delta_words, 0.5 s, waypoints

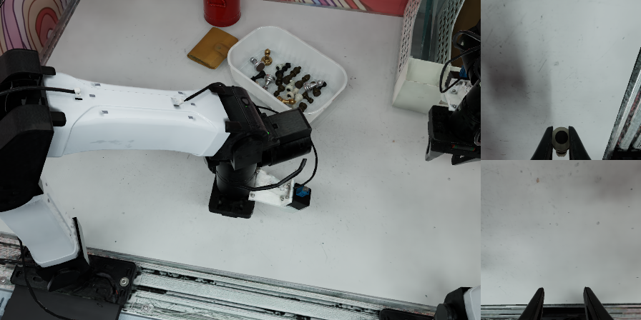R 338 590 338, 1 100 -1, 98 -1 -18, 39. L -6 645 275, -2 100 0, -17 0 -98, 17. Camera 717, 0 87 49, 100 -1 0

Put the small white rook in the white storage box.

R right 0 open 1 L right 45 up 45 away 180 tipaway 7 ccw 29 tipright 9 close 17
